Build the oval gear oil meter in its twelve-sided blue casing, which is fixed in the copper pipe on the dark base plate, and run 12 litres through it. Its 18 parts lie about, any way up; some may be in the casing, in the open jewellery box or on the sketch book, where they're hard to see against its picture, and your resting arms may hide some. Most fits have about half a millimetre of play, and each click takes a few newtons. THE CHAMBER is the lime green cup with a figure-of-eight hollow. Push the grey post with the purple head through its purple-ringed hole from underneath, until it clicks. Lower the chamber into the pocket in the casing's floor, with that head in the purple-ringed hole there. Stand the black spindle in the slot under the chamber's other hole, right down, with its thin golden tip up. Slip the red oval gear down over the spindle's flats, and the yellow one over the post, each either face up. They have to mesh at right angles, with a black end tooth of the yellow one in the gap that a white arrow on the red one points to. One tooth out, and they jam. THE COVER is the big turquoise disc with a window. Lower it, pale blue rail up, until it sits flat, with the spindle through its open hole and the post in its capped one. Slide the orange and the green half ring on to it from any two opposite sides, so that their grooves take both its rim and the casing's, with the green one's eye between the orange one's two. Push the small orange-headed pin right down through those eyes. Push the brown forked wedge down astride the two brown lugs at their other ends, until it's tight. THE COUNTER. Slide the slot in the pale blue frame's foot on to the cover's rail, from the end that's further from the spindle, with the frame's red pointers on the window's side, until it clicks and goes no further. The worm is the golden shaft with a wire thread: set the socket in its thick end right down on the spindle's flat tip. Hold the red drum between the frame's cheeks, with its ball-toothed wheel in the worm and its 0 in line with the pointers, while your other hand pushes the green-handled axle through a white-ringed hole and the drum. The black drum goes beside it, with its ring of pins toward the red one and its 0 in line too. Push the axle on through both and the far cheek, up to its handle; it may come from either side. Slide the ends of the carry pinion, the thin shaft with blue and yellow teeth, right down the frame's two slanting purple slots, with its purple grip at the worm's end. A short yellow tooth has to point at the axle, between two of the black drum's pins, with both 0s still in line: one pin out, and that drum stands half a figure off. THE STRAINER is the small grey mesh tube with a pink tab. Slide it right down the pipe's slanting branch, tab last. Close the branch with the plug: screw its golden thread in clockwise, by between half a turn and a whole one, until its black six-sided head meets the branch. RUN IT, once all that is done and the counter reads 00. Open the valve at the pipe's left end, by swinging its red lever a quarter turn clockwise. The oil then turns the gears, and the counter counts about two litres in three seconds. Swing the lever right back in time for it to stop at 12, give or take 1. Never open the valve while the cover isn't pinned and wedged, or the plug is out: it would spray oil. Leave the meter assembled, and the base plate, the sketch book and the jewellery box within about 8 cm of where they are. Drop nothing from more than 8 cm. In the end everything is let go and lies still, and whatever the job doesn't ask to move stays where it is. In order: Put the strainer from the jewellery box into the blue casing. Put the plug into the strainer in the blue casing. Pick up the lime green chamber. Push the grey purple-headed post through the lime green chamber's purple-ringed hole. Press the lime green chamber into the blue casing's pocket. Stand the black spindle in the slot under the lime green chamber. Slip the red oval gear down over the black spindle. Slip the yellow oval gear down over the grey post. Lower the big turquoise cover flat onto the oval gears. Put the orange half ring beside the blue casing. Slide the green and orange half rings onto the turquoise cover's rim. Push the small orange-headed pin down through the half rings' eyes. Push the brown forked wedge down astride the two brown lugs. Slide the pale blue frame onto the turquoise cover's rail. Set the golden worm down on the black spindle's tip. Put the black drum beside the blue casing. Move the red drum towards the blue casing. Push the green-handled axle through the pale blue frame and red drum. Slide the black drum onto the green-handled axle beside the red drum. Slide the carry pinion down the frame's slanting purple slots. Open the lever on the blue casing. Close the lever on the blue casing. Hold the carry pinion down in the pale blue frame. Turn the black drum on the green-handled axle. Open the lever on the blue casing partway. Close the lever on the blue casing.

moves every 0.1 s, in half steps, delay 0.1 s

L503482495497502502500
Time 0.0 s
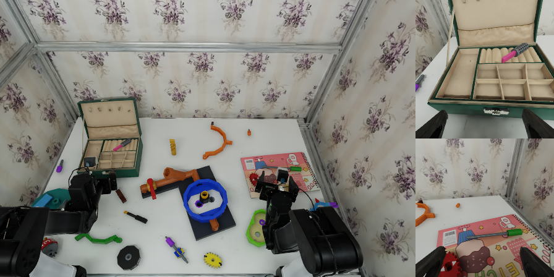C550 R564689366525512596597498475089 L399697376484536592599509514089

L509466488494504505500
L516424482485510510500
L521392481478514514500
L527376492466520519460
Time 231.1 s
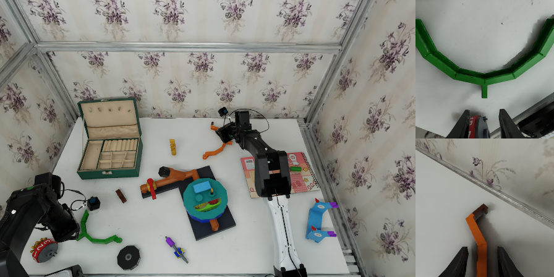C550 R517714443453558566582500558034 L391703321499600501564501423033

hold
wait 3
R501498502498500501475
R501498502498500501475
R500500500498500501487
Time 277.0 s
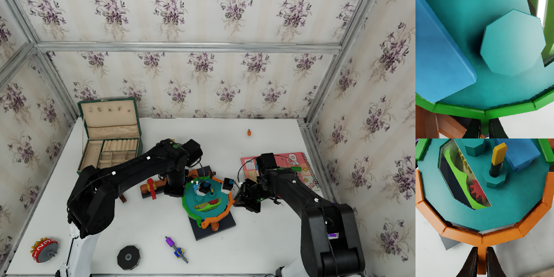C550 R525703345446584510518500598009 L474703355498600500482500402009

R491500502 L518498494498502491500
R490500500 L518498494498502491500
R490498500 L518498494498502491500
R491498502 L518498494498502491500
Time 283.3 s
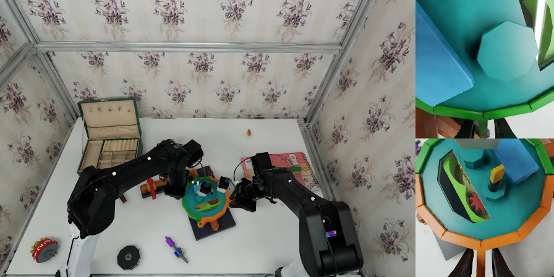C550 R521703346445583510519501598021 L475703354498600500482500402021

R520486497 L494484505
R529472492 L494466505
R535458493 L494450505
R538450490 L490444500
R527462486 L483462495497500505500
R518478484499496496500 L473484488493500511500
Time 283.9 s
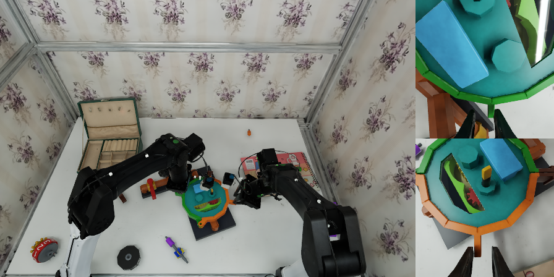C550 R525698347445583511521500598021 L478696356502600503482504402021

R509492483498496497500 L467498487493498513500
R507494487 L467500490494498512500
R508494491 L472500494496498511500
R508494494 L473500495497498510500
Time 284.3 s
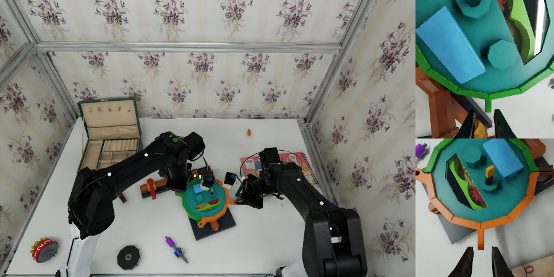C550 R525697346446583510520501598021 L477695355502600502481502402021

R506494495 L475500497497498510500
R506494498 L480500500498500507500
R504496499 L486500501
L489500506
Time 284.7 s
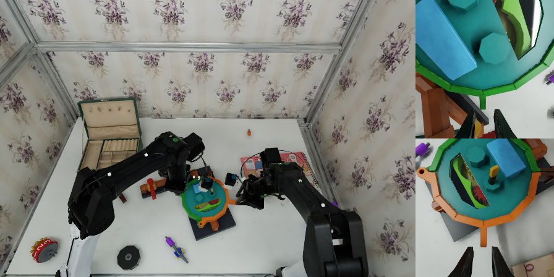C550 R526696345446584510519501598021 L476695353499600499481499402021

L493500508
L495500507
L498500504
hold
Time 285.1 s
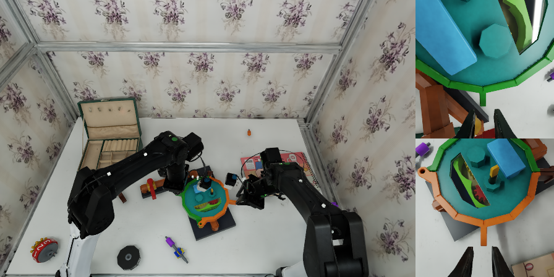C550 R526696345446584510519501598021 L474695354497600500482499402021

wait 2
R508498504502506499500
R516494508503510500500
R533486520507524502500
R545484531508536504500
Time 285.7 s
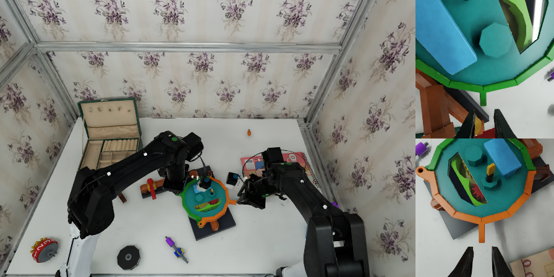C550 R528695345446583512521499598021 L474695354497600500481499402021

R548486549508546504519
R545492561507550505519
R538498574505550506511
R534500585506552508500
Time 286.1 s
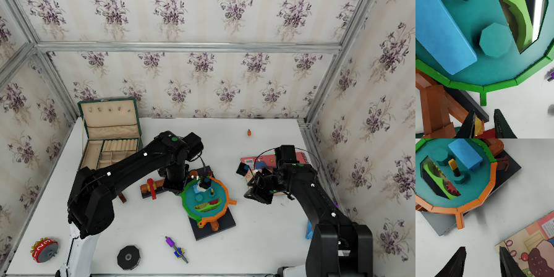C550 R535691352449581528541495591039 L474695354497600500481499402021

R524502573505540506500
R518502585505538506500
R516500594508540507500
R513500591509536505500
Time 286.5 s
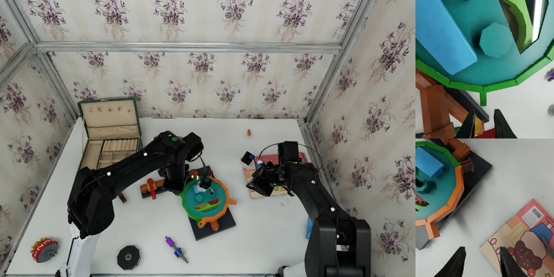C550 R539691362454580539558494581040 L474695354497600500481499402021

R514502596509538505500
R513502601511540507500
R510502604511538507500
R507504606511538507500
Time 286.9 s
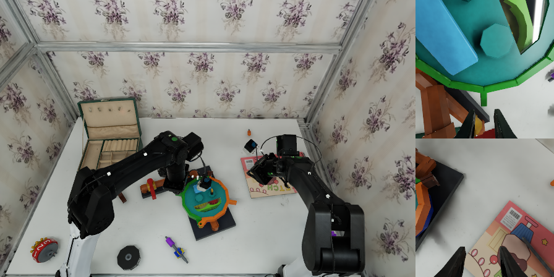C550 R542691375460578549572494569040 L475695354497600500481500402021

R507504609513538507500
R505504610513538507500
R505506610513540507500
R506508612516540508500
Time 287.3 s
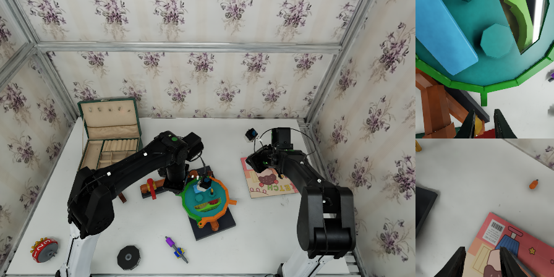C550 R543692389467575557583493556040 L475695354497600500481500402021

R505510610516540508500
R508514611517540509500
R506514612519540508500
R507514606519538508500
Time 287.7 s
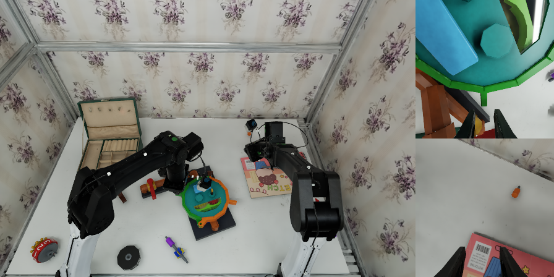C550 R545695403476572565591494540040 L475695354497600500481500402021

R507518603522540508500
R512524603524542511500
R511524588523538510500
R513526579523536510500
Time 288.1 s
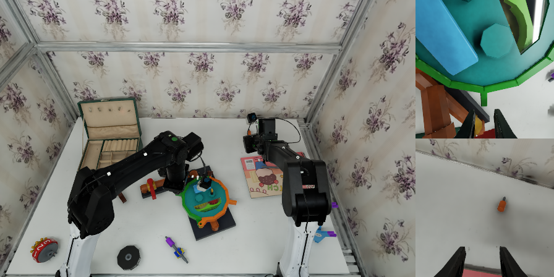C550 R546699416486567573597494523040 L475695354497600500481500402021

R513524569526534510500
R514520563527530509500
R511518553525526509500
R511514543523522507500
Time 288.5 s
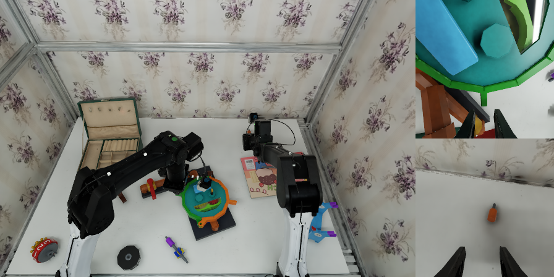C550 R549704424495562578600496509040 L475695354497600500481500402021

R510508535522518506500
R509506528521516504500
R507512522518514504500
R508520517514514505500
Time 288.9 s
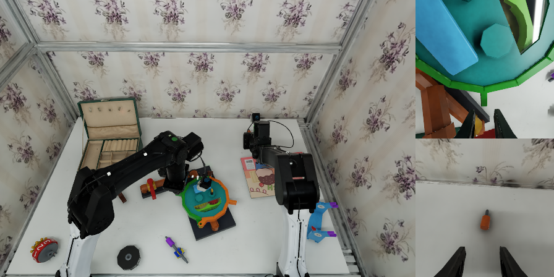C550 R551705428500556583600498502040 L475695354497600500481500402021

R509530511512512506500
R511536507511512504500
R508534504508510504500
R508530504507508502500
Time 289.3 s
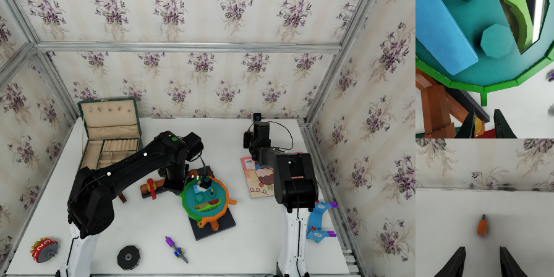C550 R552705429502553585600499498040 L475695354497600500481500402021

R505524503507508502500
R504522502504506502500
R503526500504506502500
R503528500501506502500
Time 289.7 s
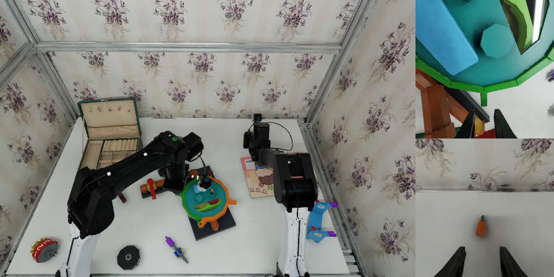C550 R552705430503551586600499497040 L475695354497600500481500402021

R503524500
R501514502
hold
R498492504
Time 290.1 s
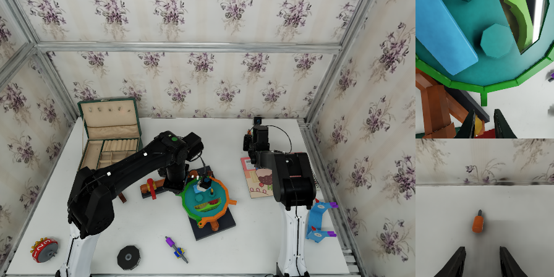C550 R553710429505552585600500494040 L475695354497600500481500402021

R497494502
R497498500
R497498500
R497500500
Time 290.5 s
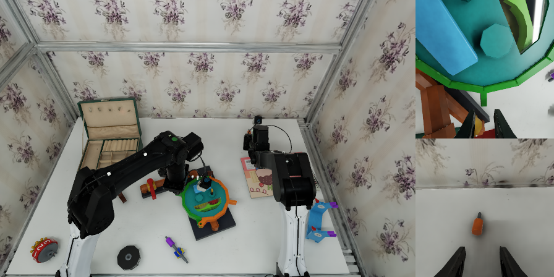C550 R553709430505551586600500494040 L475695354497600500481499402021

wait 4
R485508514500506500500
R477516529500514500500
R473520537498518501500
R489520534498514501500
R513518526497512500500
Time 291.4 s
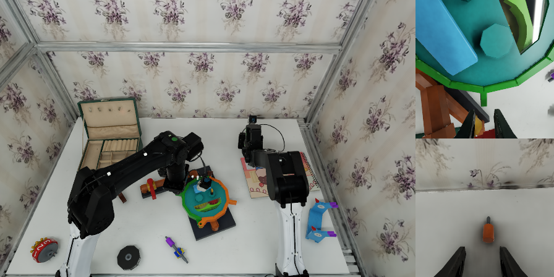C550 R548711434508550586600500491040 L475695354497600500481499402021

R527512522497510500500
R522508516497508500500
R521508514498506501500
R522508516
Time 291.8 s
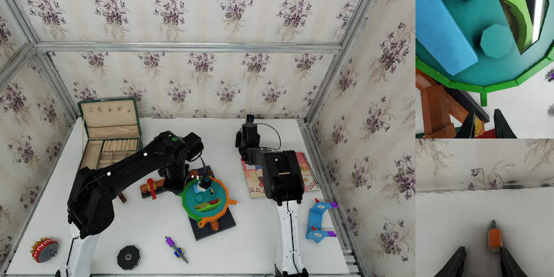C550 R547713436510551586599500489040 L475695354497600500481499402021

R522510518
R520510515
R518508514
R517508515
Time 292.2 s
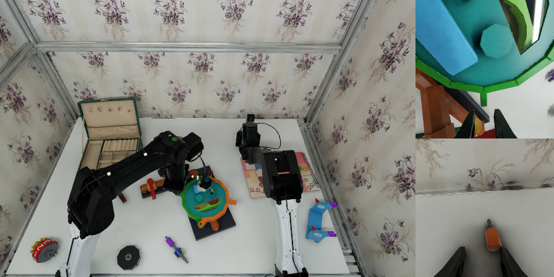C550 R548714438511550586599500488040 L475695354497600500481499402021

R515506513
R516504508
R517504505
R515502503
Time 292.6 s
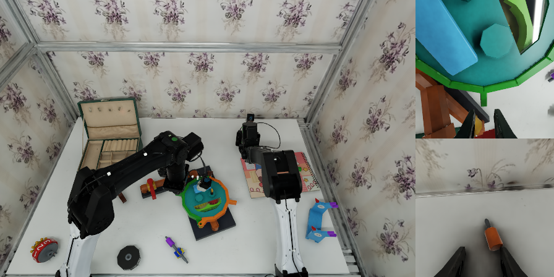C550 R548715439511550586599500488040 L475695354497600500481499402021

R515502503
R514502505
R514502505
R508502504
hold
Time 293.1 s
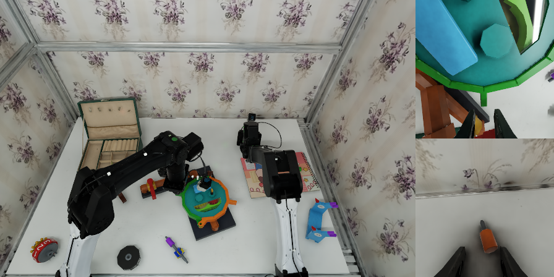C550 R550715440512551585599500486040 L475695354497600500481499402021

hold
hold
hold
hold
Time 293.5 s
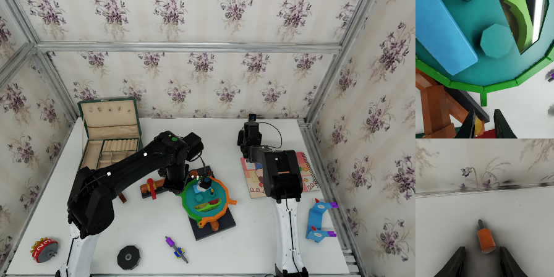C550 R551715440512551585599500486040 L475695354497600500481499402021

hold
R500498500500500500474
R500498500500500500474
R500498500500500500486
hold
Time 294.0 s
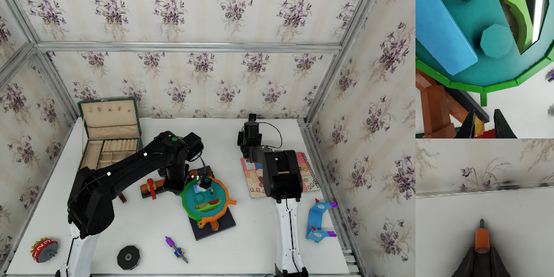C550 R551715440512551585599500486016 L475695354497600500481499402021

hold
hold
R500498500500500500484
R500498500500500500484
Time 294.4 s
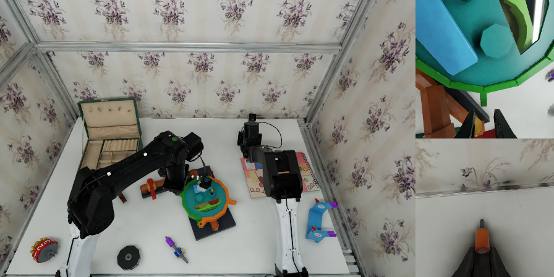C550 R551715440512551585599500486015 L475695354497600500481499402021

R500498500500500500486
R500498500500500500486
R500498500500500500486
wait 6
R498478501 L495490497499494496500
R498458501 L489480493495490491500
R497444487494490489490 L477466487489480483500
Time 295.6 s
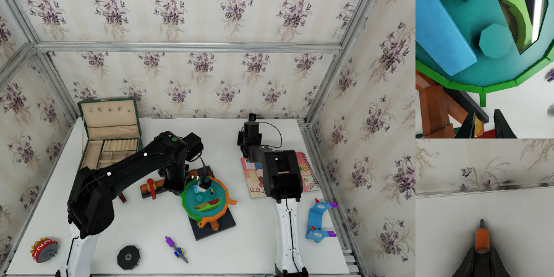C550 R551715440512552585599500486015 L474695354497600499482498402021

R498428471488480479490 L470446485487472474500
R489414453484470470490 L464440480485468468500
R479408440483462465490 L466442476484466467500
R474416429482460464490 L471456472483468468500
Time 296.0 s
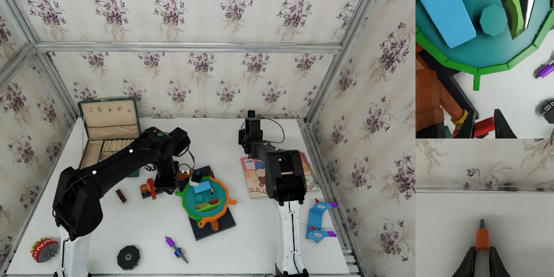C550 R550708436510557582599491493015 L468690352508599492495493400021

R475430420479458463490 L476466473481468469500
R482458435483468472490 L491476482486476475500
R478462433483468472490 L492476486487478474500
R472462425482466471490 L492478486489476473500
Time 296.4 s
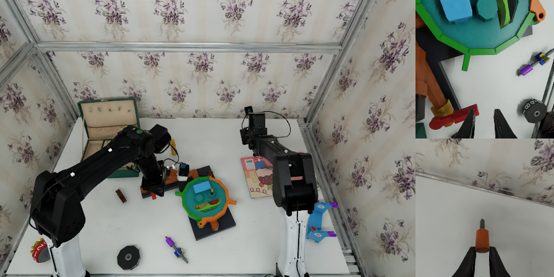C550 R550698427507562578597477509015 L462687348521597485509483402021

R471464431485470474490 L490478487491478476500
R469450428487468474490 L488476491493478475500
R468446423489466473490 L491476492493478472500
R474458424489470476490 L490480490493480475500
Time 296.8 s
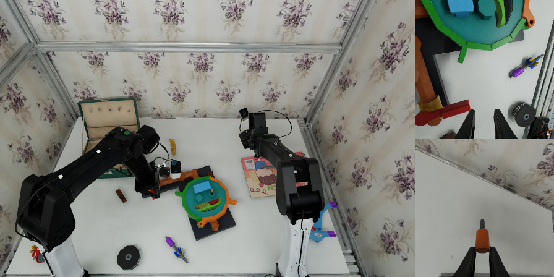C550 R547693418506567574591467523015 L459686346532593482518475405021

R470458419487468474490 L488480491492478473500
R469458415486468473490 L489478493492478473500
R473464417486468475490 L489480493492478473500
R472464413486468473490 L488478491492478473500
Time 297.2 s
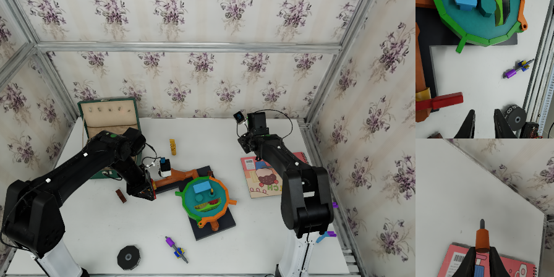C550 R543686408503571570583459537015 L454685343543588480526467409021

R475464410486468473490 L490476490492478473500
R477472412486470473490 L490476490493478475500
R474472409486470473490 L491474492493480475500
R476472404485470471490 L492474493494482477500
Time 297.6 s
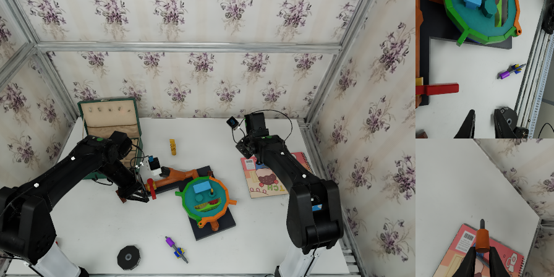C550 R539680397501574567572453551015 L450684341553582481533459415021

R480478409485472471490 L493476495494484479500
R480478406485472471490 L500480497498490484500
R482480402485470468490 L506482501500494487500
R483486407485472471490 L508484501501498492500
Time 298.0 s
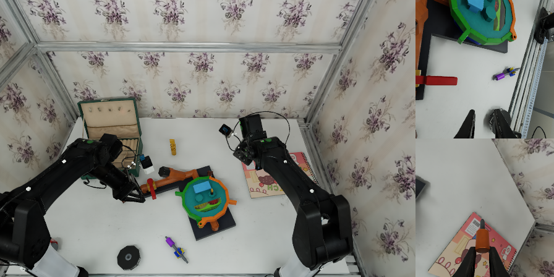C550 R534675385501577563558448563015 L448683340560578482537453420021

R483484404485472468490 L507486502502498493500
R483486404485470468490 L504488502502498493500
R488490410485474471490 L504488502502498493500
R486490407485472471490 L504488502
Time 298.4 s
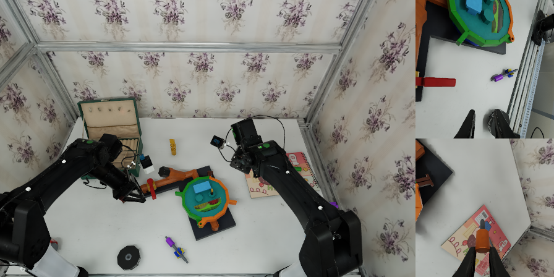C550 R529670373501580560542445573015 L449682340562577482536452420021

R486492404485472468490 L504492502
R489492415487474470490 L501496502
R488490413487472470490
R489488412487470467490
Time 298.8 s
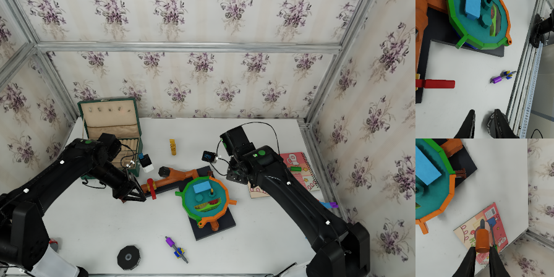C550 R524669361503584555525446581015 L449681340564575483536452420021

R492486425491474472490
R488482423491472472490
R488482420491470469490
R491486433492474473490
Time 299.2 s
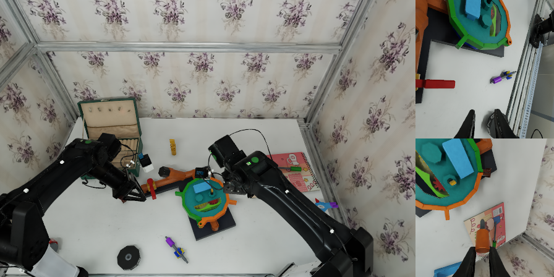C550 R520668350506586550506449586015 L449681340564575483536452420021

R491490431491472472490
R492492428491470469490
R484496421490464465490
R478502420488460461490
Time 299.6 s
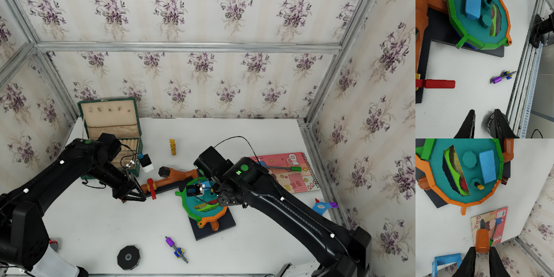C550 R514667340508587548487453587015 L449681340564575483536452420021

R483512430486462460490
R485520438487462457490
R484528447487460457490
R484532454487458457490
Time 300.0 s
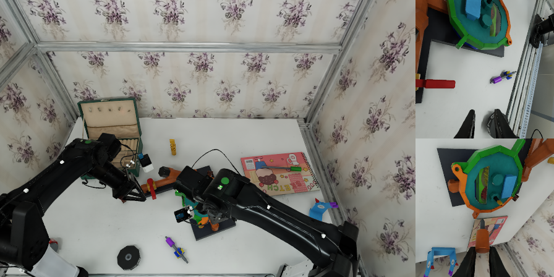C550 R507669330511588545463462584015 L449681340564575483536452420021

R482536464488458459490
R479540470488456459490
R478546482488456459490
R479550489489456460490
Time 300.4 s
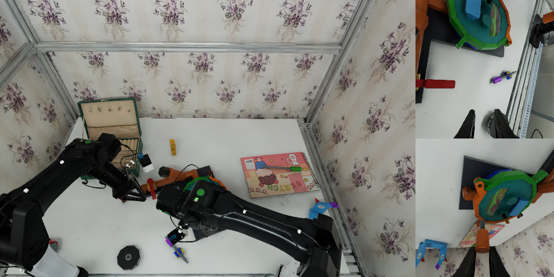C550 R501675324518589542441475577015 L449681340564575483536452420021

R489534496492466471490
R491530502494470477490
R495528504496472478490
R495532504494474477490
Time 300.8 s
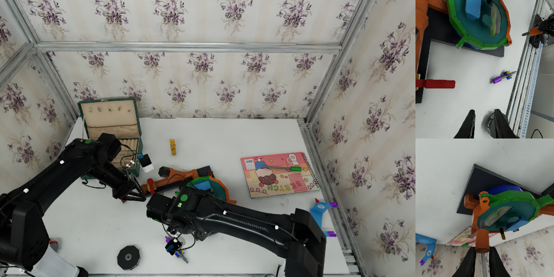C550 R497681324522588541428486568015 L449681340564575483536452420021

R497534502494476477490
R500530500496478478490
R506518498496482482490
R509516498498484484490
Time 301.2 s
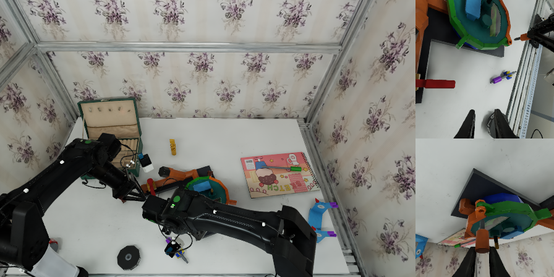C550 R494686325523588542422491562015 L449681340564575483536452420021

R513518500496486482490
R513522500496486482490
R514524502497488480490
R517522502498488481490
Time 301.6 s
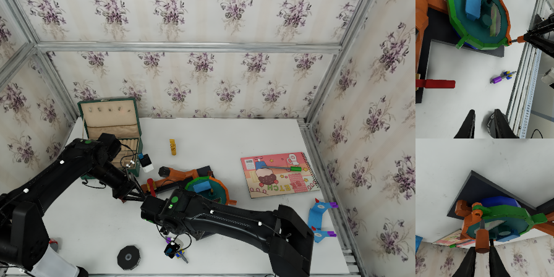C550 R493687326523588542419493558015 L449681340564575483536452420021

R518518501496490482490
R519512498498492484490
R522510496496494485490
R522510496496494485490
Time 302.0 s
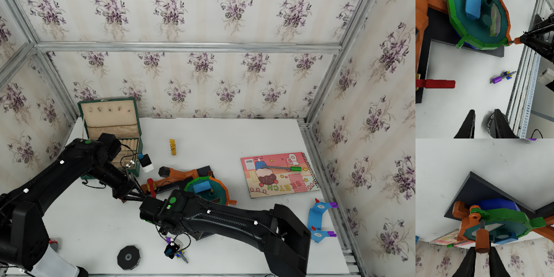C550 R492689326523588543418494556015 L449681340564575483536452420021

R522508496497494487490
R521508494497494487490
R521508494497496487490
R516504495500498490490
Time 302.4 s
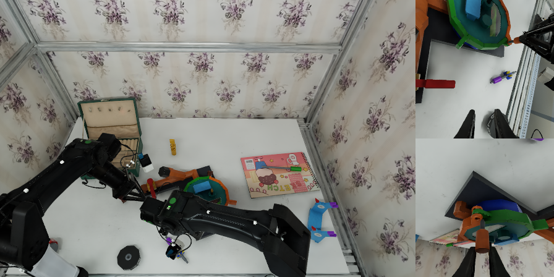C550 R493689326524587543417496555015 L449681340564575483536452420021

R513504495498498491490
R512504496498500494490
R509504495
R505502496
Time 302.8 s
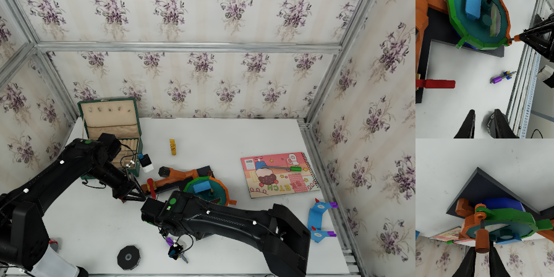C550 R494689327527586543416498554015 L449681340564575483536452420021

R503504495
R502502496
R500502497
R499502498
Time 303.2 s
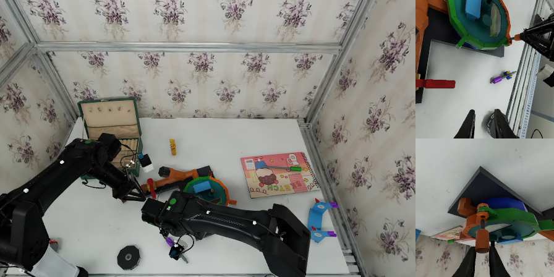C550 R495689326528586543416500554015 L449681340564575483536452420021

R498502497
hold
R499504498489498509490
R500504500480496516490
R497506500470492526490
R496506498463492531490
R491508495471492525490
